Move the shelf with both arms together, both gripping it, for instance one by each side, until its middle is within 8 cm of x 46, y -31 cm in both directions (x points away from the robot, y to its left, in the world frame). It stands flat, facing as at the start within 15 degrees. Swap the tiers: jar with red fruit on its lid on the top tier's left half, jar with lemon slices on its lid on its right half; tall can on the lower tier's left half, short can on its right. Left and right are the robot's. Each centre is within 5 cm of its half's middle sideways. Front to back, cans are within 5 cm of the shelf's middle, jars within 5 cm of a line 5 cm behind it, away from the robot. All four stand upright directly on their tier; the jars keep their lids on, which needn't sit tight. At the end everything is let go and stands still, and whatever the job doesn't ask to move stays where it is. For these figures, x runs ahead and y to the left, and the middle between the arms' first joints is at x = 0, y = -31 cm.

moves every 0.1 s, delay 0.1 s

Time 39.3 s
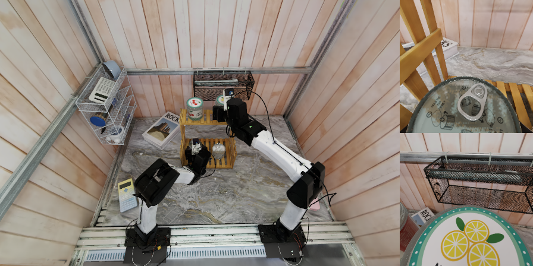C551 R525635403483528594598501518083 L492700388485528595599500515073

R494520508 L502515506
R495516507 L501513505499499503490
R495511507 L501512504498499503490
R495511506 L501513503498499504490
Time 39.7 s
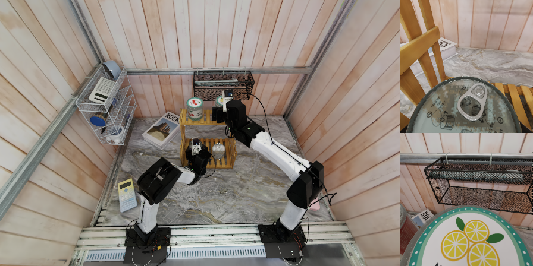C551 R525637404482526595598501518083 L492701389486526595599497515073

R496512506 L501513503497499504490
R496512505 L501513503497499504490
R497511504 L500512502498499504490
R499507502 L498509500498499503490
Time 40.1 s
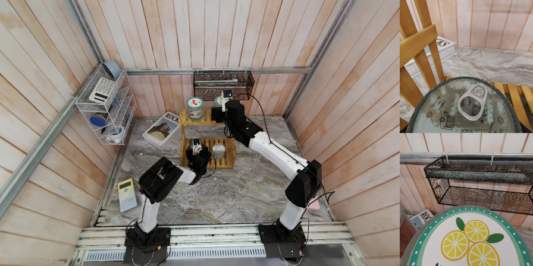C551 R524639405482526595598500518083 L493703390486527595599498515073

R501502500 L498505499
R501498500 L498501499
R501498499
R501498500
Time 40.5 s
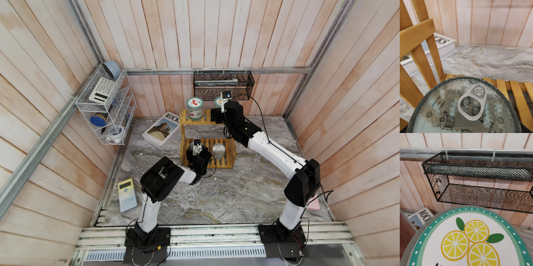C551 R524641405483527595598499518083 L493705390485528595599500515073

R501498500
R501498500
R500498499
hold
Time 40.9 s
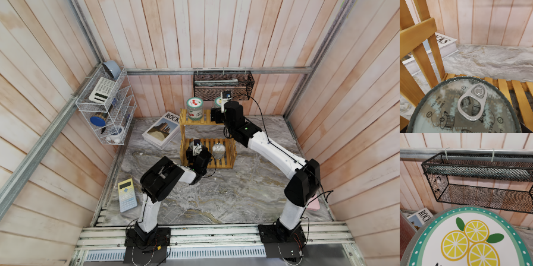C551 R524640405483527595598499518083 L492705390484528595599501516073

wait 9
R501501500 L500501500
R501503500 L500504501
R500505500 L500506500
R500507499 L500508500
R500506499 L500509500
R500504499 L500508500
R500503499500499500514 L500506500500500499517
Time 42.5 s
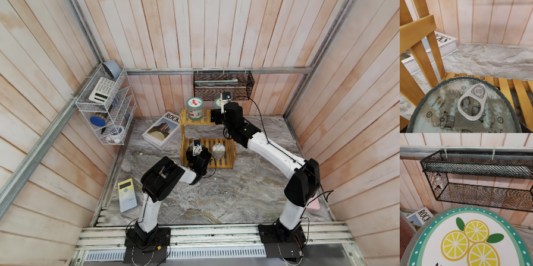C551 R524642406483527595598499518083 L492706390484528595599502516073

R501503499499499500507 L500504500501500499517
R501503498499499500506 L500504500501500499515
R500503498 L500506500
R500504498 L500508499
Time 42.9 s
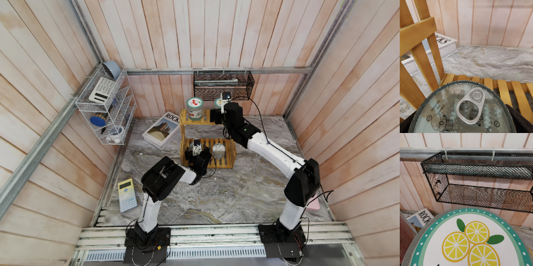C551 R524642406483526595598500518088 L493705390484527595599500516088

R500504498 L499509499
R501502494 L500507495
R502500491 L500503492
R503496484 L501500484
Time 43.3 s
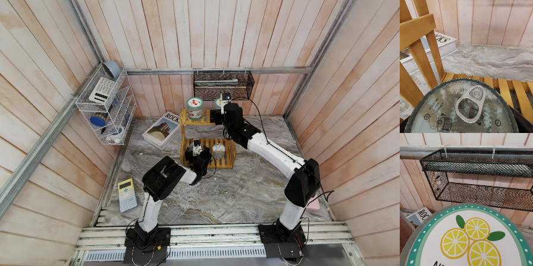C551 R524643405483527595598499518088 L493706390484527595599500516088

R503493478 L501498477
R506490467 L504492463
R506488457 L505483455
R507488452 L504478451
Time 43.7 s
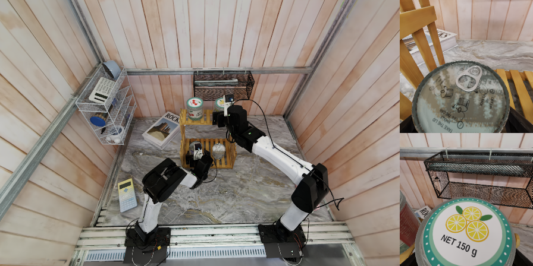C551 R526640398482526595598500519088 L494707383485528595599502515088

R508489453 L502481452
R507495465498503499500 L497489462499497501500
R506503476497503498500 L493495471498497502500
R504510489496503497500 L490500483498497503500
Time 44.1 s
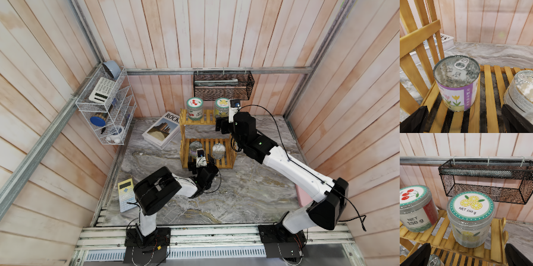C551 R528633384480523595598502520088 L498701371487526596599499514088

R502514495496503496500 L490501489498497502500
R500513498496502497500 L492501493498498502500
R499510498497501497500 L493500493
R499510499497501498500 L494499494
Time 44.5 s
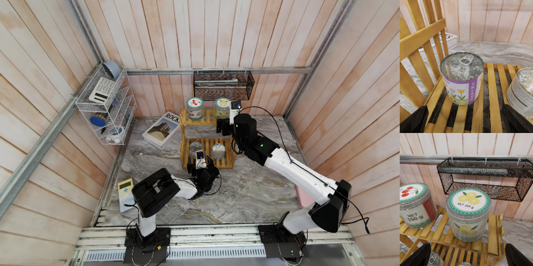C551 R529633383482524595598501519088 L497701369484527595599500516088

R499509499497501498500 L495498494
R499508499498501498500 L496498495
R499507499 L497500497
R499505500 L498502498
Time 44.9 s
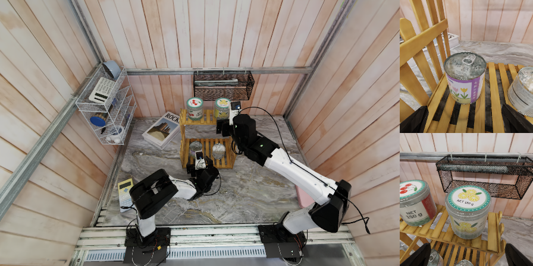C551 R529635382483526595598500518088 L496700367484527595599500517088

R499504501 L499502499
R499502501
R499502501
R499502501
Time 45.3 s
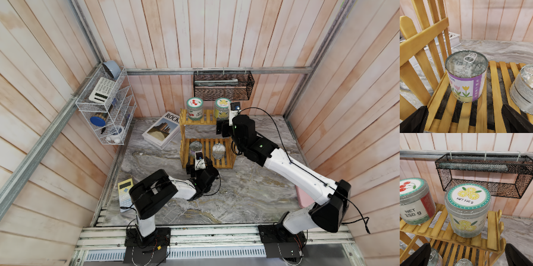C551 R529635382483526595598499518088 L495701367484528595599502517088

R498502501
R498501501
R499501501
hold
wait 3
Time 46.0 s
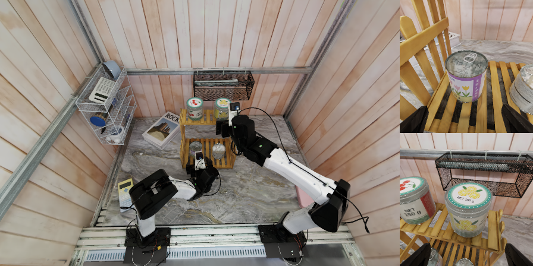C551 R529636382483527595598499518088 L495701367484528595599502517088

hold
hold
hold
hold
